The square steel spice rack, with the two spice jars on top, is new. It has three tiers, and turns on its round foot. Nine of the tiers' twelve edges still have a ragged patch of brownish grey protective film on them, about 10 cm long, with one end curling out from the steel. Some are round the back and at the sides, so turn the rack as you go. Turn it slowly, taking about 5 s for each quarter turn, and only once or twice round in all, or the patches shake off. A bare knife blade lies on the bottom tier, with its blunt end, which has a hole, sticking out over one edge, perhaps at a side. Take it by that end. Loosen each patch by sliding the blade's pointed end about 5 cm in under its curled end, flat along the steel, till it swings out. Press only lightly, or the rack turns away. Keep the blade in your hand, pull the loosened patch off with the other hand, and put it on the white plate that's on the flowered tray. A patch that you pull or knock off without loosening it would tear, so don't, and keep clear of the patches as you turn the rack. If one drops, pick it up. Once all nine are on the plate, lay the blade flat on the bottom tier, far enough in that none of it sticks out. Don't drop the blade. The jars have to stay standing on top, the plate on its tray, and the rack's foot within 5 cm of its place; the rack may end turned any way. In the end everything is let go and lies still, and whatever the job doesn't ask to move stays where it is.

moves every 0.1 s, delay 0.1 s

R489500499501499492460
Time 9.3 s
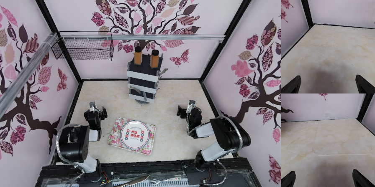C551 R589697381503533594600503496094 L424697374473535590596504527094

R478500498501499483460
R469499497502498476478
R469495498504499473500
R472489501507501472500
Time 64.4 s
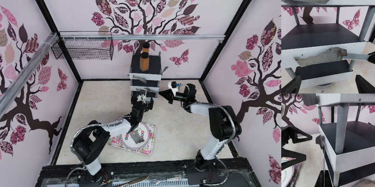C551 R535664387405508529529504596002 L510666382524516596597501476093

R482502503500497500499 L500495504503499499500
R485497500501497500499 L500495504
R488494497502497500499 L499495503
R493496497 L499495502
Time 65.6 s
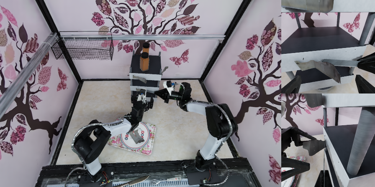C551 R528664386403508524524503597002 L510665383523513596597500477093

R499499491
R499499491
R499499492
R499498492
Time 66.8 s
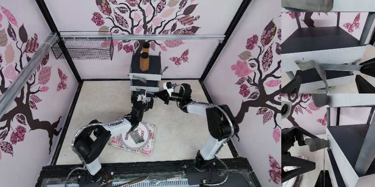C551 R528664384403508523523502597002 L510665383523513596597500477093

L491493501501501499460
L487494501501501499460
L484494501501501499460
L484495499501501499460
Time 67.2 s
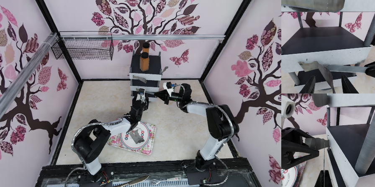C551 R528664384403508523523502597002 L508665385522513597597500478035

L484496497501502499476
L488495495501502499493
L494496494501503499495
R514495497 L497495493501503499495
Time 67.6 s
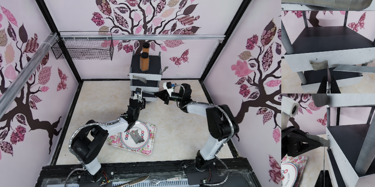C551 R528664384403508523523502597002 L503665386521514597598500479006

R527490493 L498495492502502499495
R533486491501500500499 L498495492
R538480492501502500499 L498496484500503500495
R536479491499502500499 L497497476499503501495
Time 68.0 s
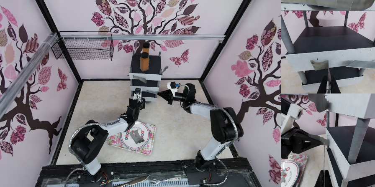C551 R535660383403507525525501597002 L503665385521514597598500479006

R529485491497501500499 L497497474499503501495
R524479492496503500499 L499504469494505503495
R519475492496504499499 L499509466489507505495
R516473494496505499499 L497513467487507506495
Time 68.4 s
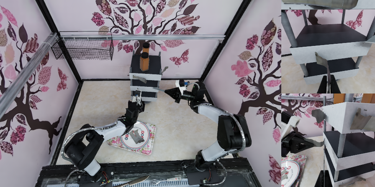C551 R544652381405506529529499596002 L502665379523517596597501476006

R511476497497504500499 L495520463484508508495
R509481502498504500499 L494528460480510510495
R508486504497504500499 L491533456477511511495
R507485504498504500499 L489532455475511512495
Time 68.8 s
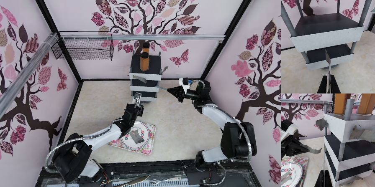C551 R546646378405507531531500595002 L501667370528531591595506469006

R507481503499504500499 L486533455475512512495
R507480503499504500499 L485533455474512512495
R508480504499504500499 L484530457475512512495
R508482505498504500499 L483525458475512512495
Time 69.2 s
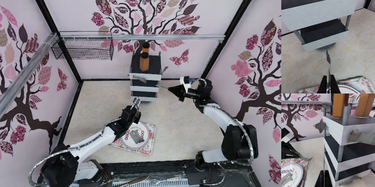C551 R547642378406507533533500594002 L497675358532553578590508458006

R505487507498504500499 L481522460476511511495
R503491508497504500499 L481520459476511511495
R498494510497504500499 L481522458476512512495
R496495511497504500499 L481523458476512512495
